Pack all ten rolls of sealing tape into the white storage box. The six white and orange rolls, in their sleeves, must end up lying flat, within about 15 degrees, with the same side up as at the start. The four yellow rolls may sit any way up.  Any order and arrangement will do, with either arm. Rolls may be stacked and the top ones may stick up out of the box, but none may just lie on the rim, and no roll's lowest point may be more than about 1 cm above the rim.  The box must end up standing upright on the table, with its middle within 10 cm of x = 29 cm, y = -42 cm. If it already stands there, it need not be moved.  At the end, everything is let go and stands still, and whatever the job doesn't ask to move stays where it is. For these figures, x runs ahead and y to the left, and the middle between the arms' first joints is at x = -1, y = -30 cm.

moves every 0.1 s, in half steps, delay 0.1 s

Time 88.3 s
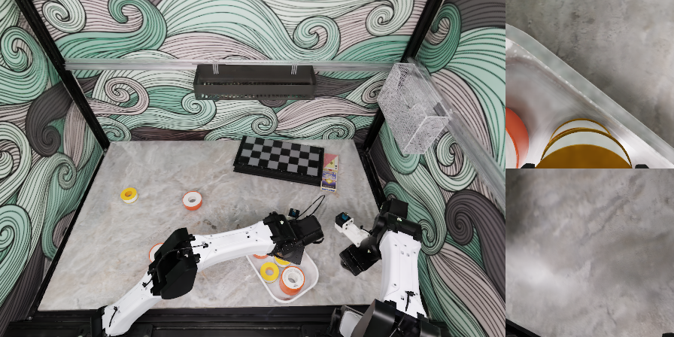C550 R572697331488597520583498556079 L525712341514594530594497467057

L490518495502500506490
L488516495502500508490
L486518493502500508490
L485516491502500508490
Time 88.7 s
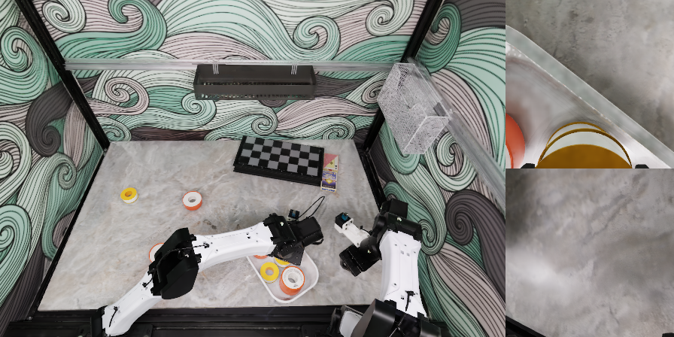C550 R571697330488597519583499556079 L526712342515594531594496467057

L486516493503500510514
L486510495502500508511
L492502494502500506508
L492504494
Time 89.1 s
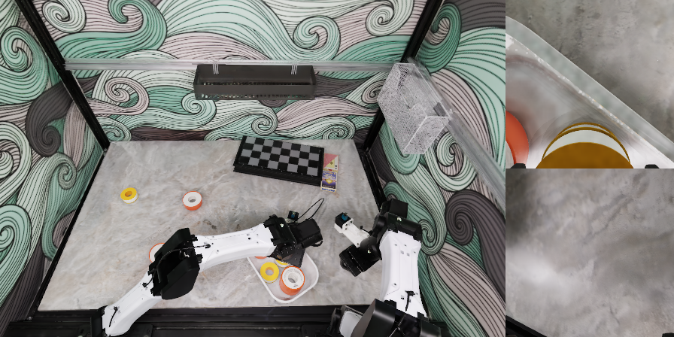C550 R571697330488597519583499556079 L525714342513594532594498467067

L494502496
L494502498
L496502500
hold
